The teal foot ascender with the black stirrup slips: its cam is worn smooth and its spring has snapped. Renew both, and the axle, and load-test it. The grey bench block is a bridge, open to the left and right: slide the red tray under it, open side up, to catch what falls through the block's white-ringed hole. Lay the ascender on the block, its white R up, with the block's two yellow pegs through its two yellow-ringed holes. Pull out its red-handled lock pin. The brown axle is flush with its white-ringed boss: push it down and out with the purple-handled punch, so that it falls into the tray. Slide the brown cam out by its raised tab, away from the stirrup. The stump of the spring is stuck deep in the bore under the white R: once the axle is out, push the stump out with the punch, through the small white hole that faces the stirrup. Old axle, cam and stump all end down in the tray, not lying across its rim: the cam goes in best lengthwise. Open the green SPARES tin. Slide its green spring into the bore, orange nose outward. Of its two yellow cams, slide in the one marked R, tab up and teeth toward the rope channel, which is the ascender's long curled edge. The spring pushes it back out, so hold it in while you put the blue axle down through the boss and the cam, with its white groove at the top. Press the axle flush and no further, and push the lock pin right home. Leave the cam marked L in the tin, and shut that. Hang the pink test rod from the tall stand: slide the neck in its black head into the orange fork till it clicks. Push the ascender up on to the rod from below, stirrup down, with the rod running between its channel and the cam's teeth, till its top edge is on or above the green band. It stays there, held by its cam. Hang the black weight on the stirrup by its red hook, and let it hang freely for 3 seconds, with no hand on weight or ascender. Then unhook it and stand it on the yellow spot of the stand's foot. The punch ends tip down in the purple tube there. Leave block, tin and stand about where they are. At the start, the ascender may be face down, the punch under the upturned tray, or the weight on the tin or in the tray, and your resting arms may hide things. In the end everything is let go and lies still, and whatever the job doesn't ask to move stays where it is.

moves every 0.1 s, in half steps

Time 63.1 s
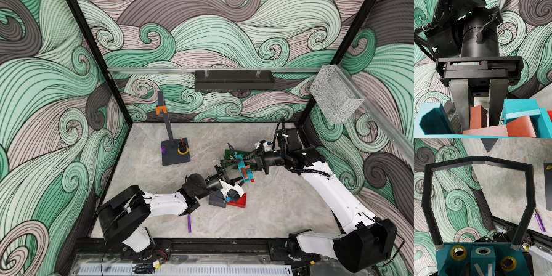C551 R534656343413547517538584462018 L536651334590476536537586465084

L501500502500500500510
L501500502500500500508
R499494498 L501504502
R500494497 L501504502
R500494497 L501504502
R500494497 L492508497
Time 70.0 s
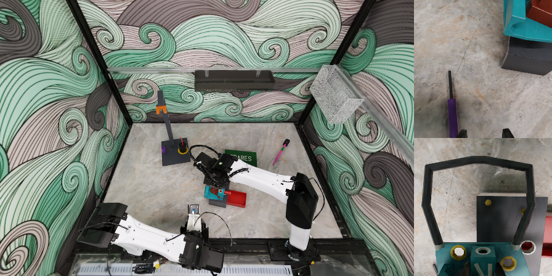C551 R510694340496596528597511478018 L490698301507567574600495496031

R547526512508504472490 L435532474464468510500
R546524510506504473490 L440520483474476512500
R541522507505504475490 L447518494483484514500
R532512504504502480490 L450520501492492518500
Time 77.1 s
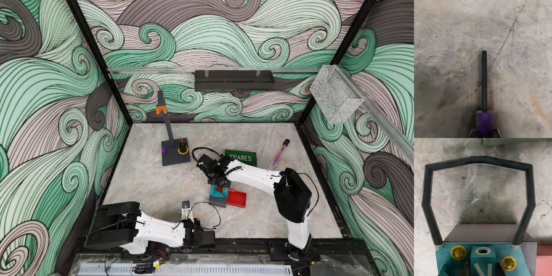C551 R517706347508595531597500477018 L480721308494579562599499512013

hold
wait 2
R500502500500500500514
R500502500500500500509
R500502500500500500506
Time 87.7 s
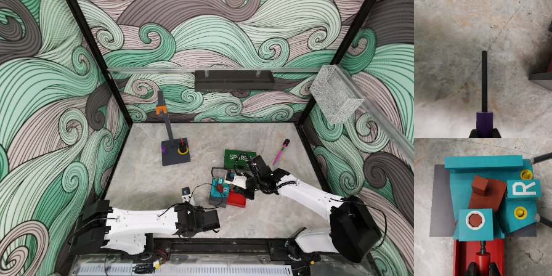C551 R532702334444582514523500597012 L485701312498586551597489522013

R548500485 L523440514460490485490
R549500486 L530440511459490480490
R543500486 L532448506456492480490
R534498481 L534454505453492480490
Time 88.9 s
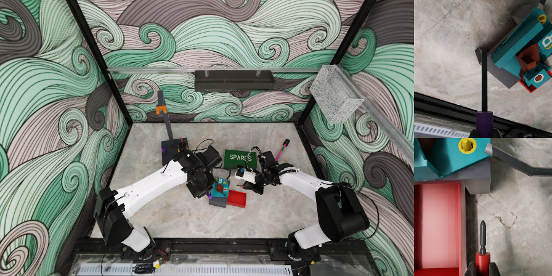C551 R546713344448585512526503596012 L501681324522598502581481556013

R496526541508492509500 L533466501467490478490
R493522538509492511500 L537464500463488473490
R492522531508494509500 L543458507458484470490
R493524519505494509500 L546458510457482469490
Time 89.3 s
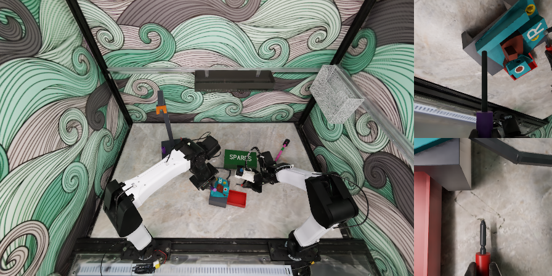C551 R547719348447584513525501597012 L506677328532594490574482564013

R494516511504494507500 L548458506455482467490
R495514504502496506500 L548460503453482467490
R497512497500496506500 L548460503451480466490
R499508493498496504500 L549460505451480466490
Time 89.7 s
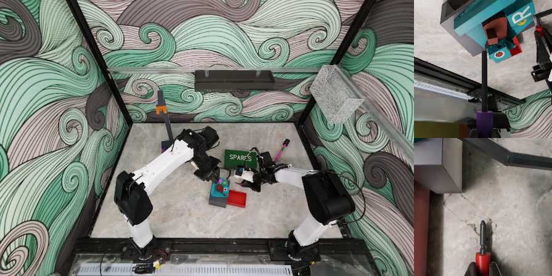C551 R546721350446583515524498597012 L512674332546586476565486575013

R498504491497496505500 L551466506451480466490
R498504491497496505500 L551468506453480464490
R499504490495496504500 L538472501462484472490
R498504489495496504515 L534480499469488474490
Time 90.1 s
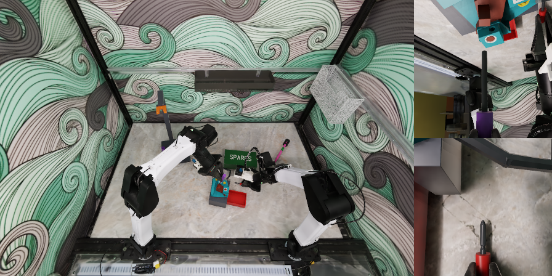C551 R546721351446583515524498597013 L517674334557575466557494582013

R501504489495498504515 L530486501476490476490
R499504490495498504510 L528494502479492479490
R500502494 L523502502479492482490
L520502501481494485490
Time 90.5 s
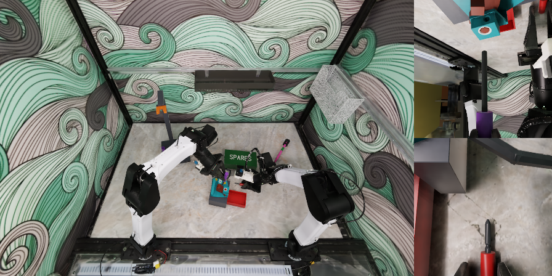C551 R546721349444582514523499597025 L520675335563569464553496585013

L514504498485494486490
L513504497487496488490
L509504495488498489490
L509494495491498489490
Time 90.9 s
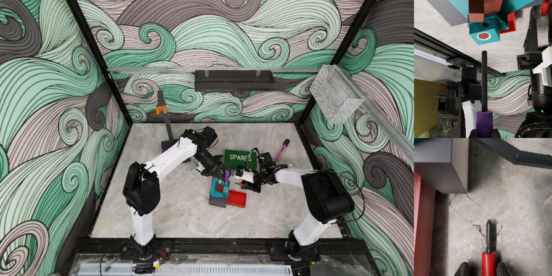C551 R546721349444582513523500597025 L520677335564567463552498585013

L507492496491498489490
L506492495489498491490
L505490493491498492490
L505490493491500492490
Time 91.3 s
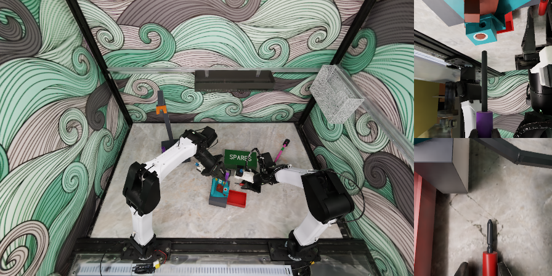C551 R546721349444582513523500597025 L521677336565567463552497585013

L506490492491500492490
L505492493491500492490
L503494495493500495490
L502498496
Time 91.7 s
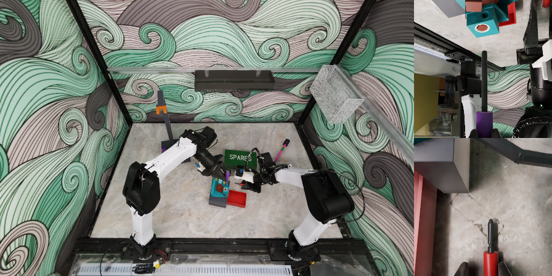C551 R546721349444582512523501597025 L521676335567563461552498586013

hold
hold
hold
hold
R504486502 L500506497
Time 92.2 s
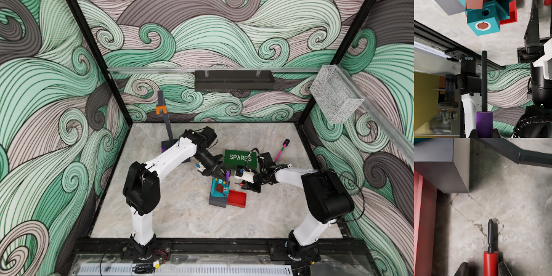C551 R546721349444582512523501597025 L521676335567563461552498586013

R508472501 L502512496
R512446492 L503518495
R512420484 L506520498
R506404471507496505500 L507514499
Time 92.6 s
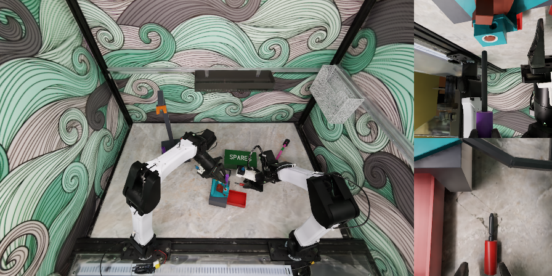C551 R547715348444582513523501597025 L521679334567563460551501586013

R501404456505496506500 L507508502
R497414444501496507500 L505504503
R495418440498494510500 L507500502
R492424446498494510500 L506498500
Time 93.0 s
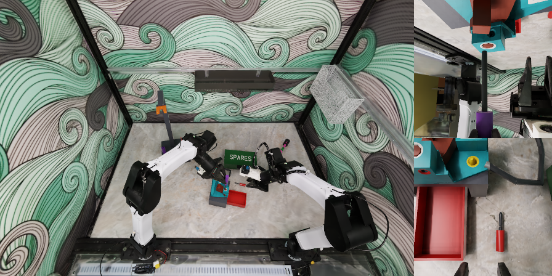C551 R548702342443581515523498597025 L521681334567563460551501586013

R490432453498494510500 L506496500
R491446460498496510500 L504496499
R490454464497496508500 L504496499
R488458468499496508500 L504496499
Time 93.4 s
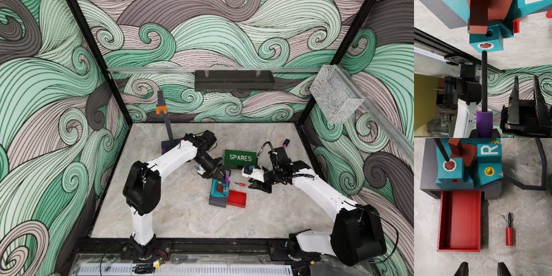C551 R549695338441580514522500598025 L521681335567563461551500586013

R488460474501496507500 L503496497
R487462476502496509500 L503496497
R487464479501496507500 L502496499
R487468482501498507500
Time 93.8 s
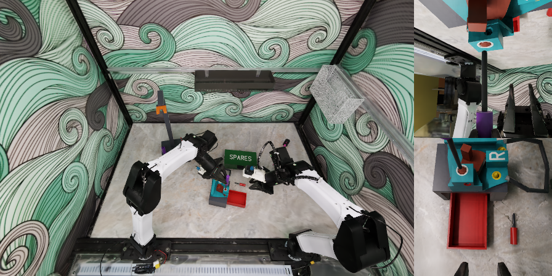C551 R548692335441579513521500598025 L522681334567563460551499586013

R488468484502498509500
R488468484502498509500
R488470484502498509500
R489474488502498509500
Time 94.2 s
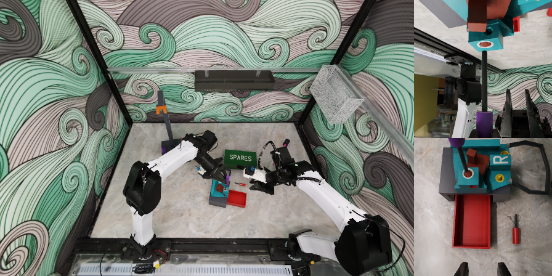C551 R548690334440579513521500598025 L522681334567563460551499586013

R489478491501498507500
R489480494501498507500 L498496501
R489480494502498506500
R489482494504498507500
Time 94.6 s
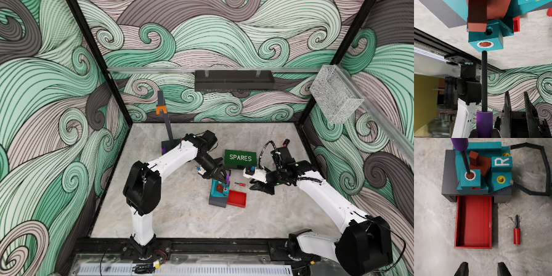C551 R548689333439579513521500598025 L522681334567563460551499586013

R490486495502498506500
R493490498
R496496498
hold
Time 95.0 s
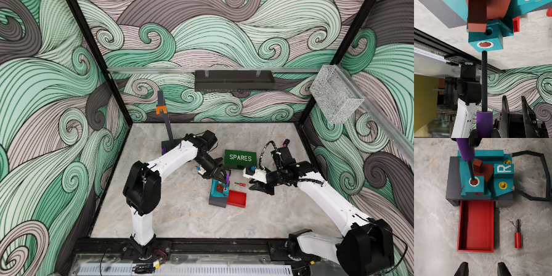C551 R547687333438577513520500598025 L522681334567563461551499586013

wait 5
L500504500
L500508500
L500514500
L500522500
L500528500
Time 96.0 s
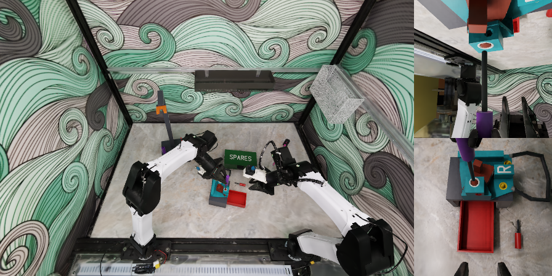C551 R547687333437577513520500598025 L522681334567563461551499586013

L500532500
L501532502
L501534502
L500542503
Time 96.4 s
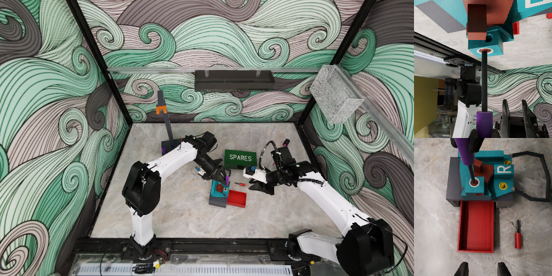C551 R547687333437577513520500598025 L522682334568562461551498586013

L500548503
L498554501
L498552504
L500550503
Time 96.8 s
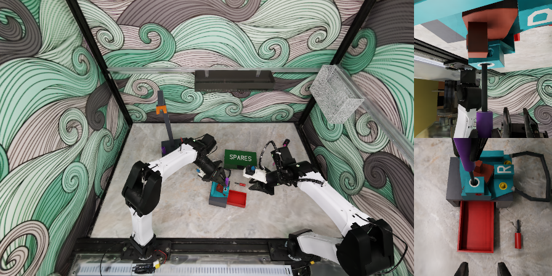C551 R547687333437577513520500598025 L522686334568563462551497586013

L500542503
L500546503
L500546503494500502490
L501546502494500502490
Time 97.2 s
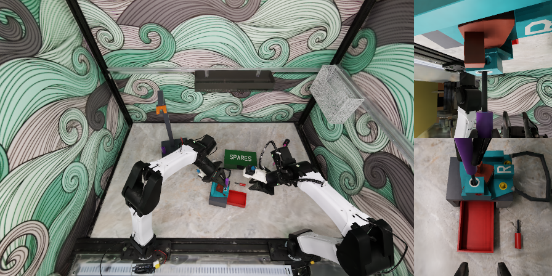C551 R547687333437577513520500598025 L522687334568563462551496586013

L500542500493500504490
L498538501493500504490
L500536500493500504490
L500536500493500504490
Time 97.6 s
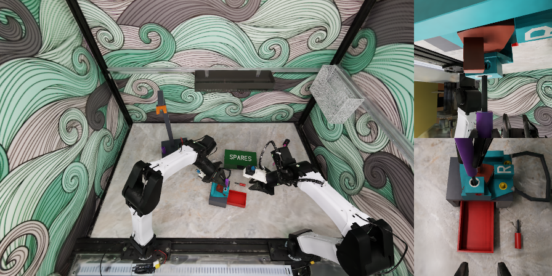C551 R547687333437577513520500598025 L522688334568563462551496586013

L500534500493500504490
L499530498493500504490
L499516498
hold
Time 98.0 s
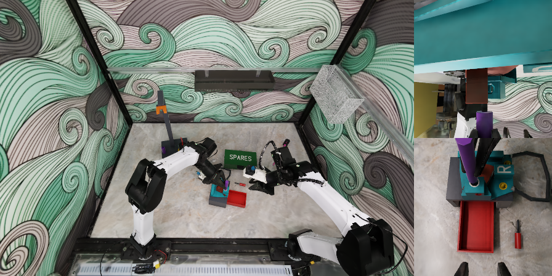C551 R547687333437577513520500598025 L522693334567563461551499586013

hold
hold
hold
hold
L500498500500500500518
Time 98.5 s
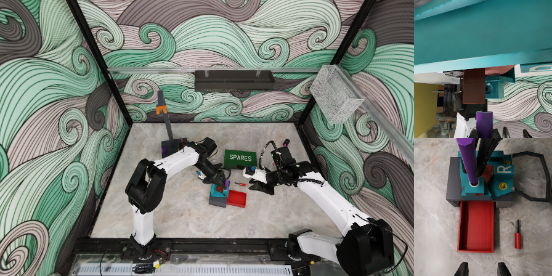C551 R547687333437577513520500598025 L522693335567563461551499586014

L500498500500500500518
L488488508500500500514
L475478514
L460464521503502497500
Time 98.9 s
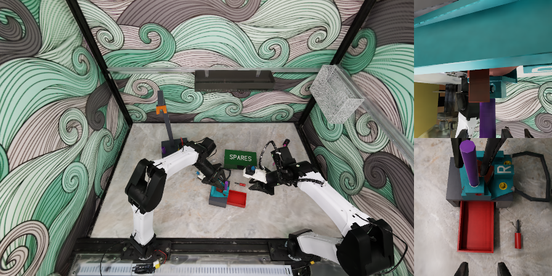C551 R547687333437577513520500598025 L520692335567563461551499586029

L451450532506502498500
L465458520520508493500
L479472503530516489500
L489484491540520489500
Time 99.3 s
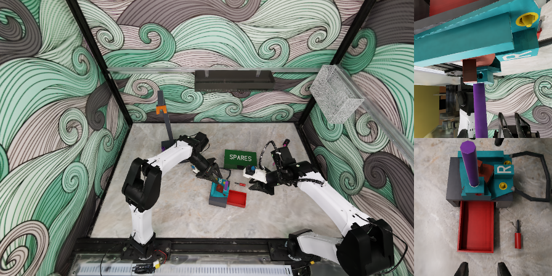C551 R547687333437577513520500598025 L515689339568563464553491584029

L491486492549520486500
L494486500556520485500
L497488505561520484500
L501490510561520484500
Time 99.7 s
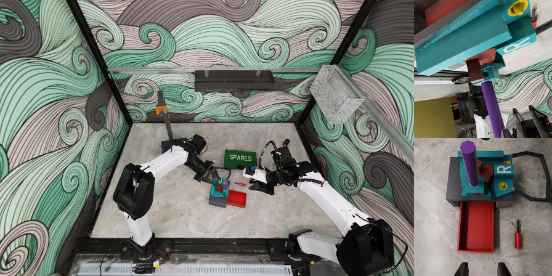C551 R547687333437577513520500598025 L513688337570565470559472576029

L501492513562520483500
L500490516563520484500
L500488516565518483500
L503486519566518482500
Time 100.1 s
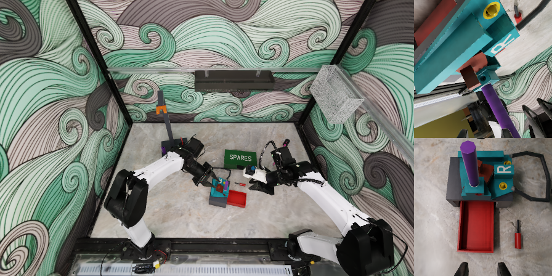C551 R547687333437577513520500598025 L512690336572565479562451561029

L503484519566518482500
L506484522566518482500
L504482523566518482500
L504482523568518480500
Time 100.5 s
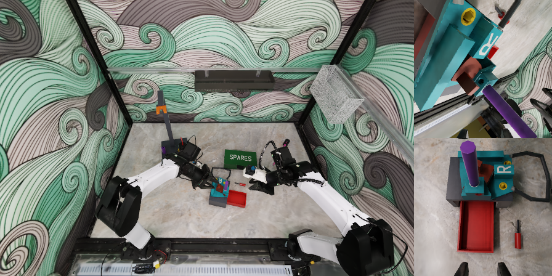C551 R547687333437577513520500598025 L511691336576564487562434543029

L504480526569518482500
L504478526571518481500
L505474527571516481500
L504474529572516479500
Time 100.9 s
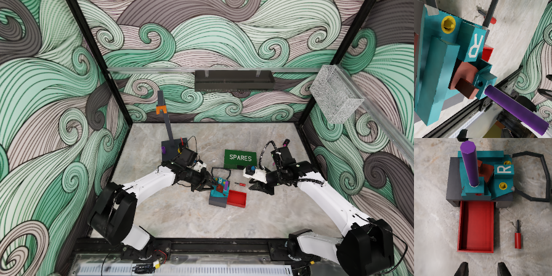C551 R547687333437577513520500598025 L510692335580560494560422520029

L505472530571516478500
L505470530572516479500
L507468529572518476500
L505464530572518476500
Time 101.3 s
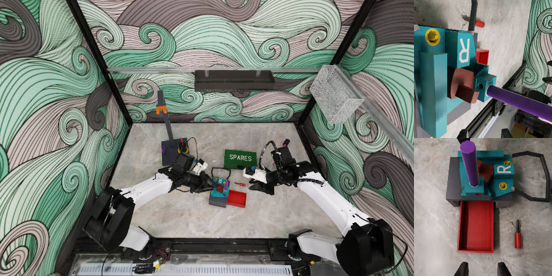C551 R547687333437577513520500598025 L509693335584555500555417495029

L505462530574518475500
L507458526573518474500
L507456523574520472500
L507454523574520472500
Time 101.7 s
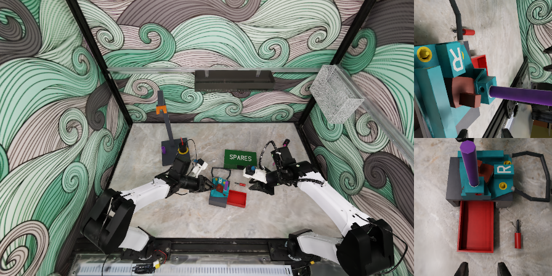C551 R547687333437577513520500598025 L509695335588548504547416471029

L507452523574520472500
L506452522574520472500
L507454520576520471500
L506456519575520474500
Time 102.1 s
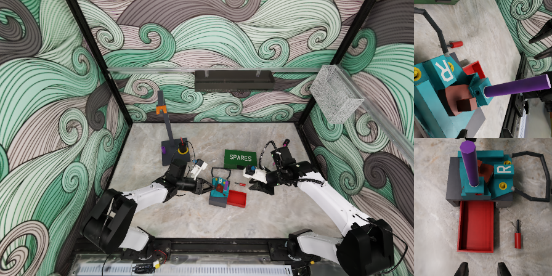C551 R547687333437577513520500598025 L508694335592538506535423448029

L505460517575520474500
L505462517574520475500
L503466516573520474500
L503464516573520474500
